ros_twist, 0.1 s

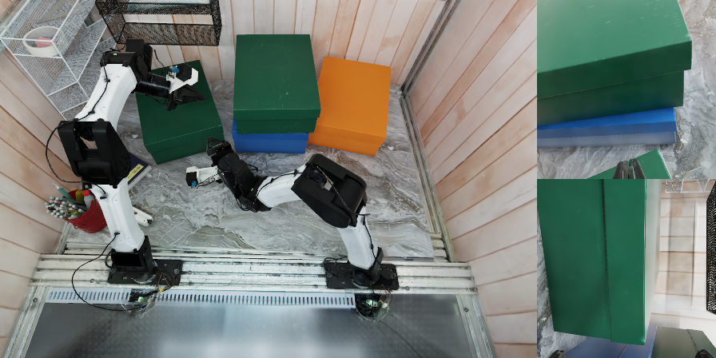R 337 133 122, 81 54 -22, 22 6 97, 78. L 447 163 234, 16 -86 -48, -96 -3 -26, 0. Camera -174 -43 860, 49 1 -87, 2 -100 0

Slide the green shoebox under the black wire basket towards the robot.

right_twist: {linear: {x: 0.010, y: 0.074, z: -0.070}, angular: {x: -0.14, y: -0.09, z: -0.03}}
right_gripper: {position: 0.078}
left_twist: {linear: {x: -0.020, y: 0.009, z: 0.011}, angular: {x: 0.03, y: 0.07, z: -0.01}}
left_gripper: {position: 0.000}
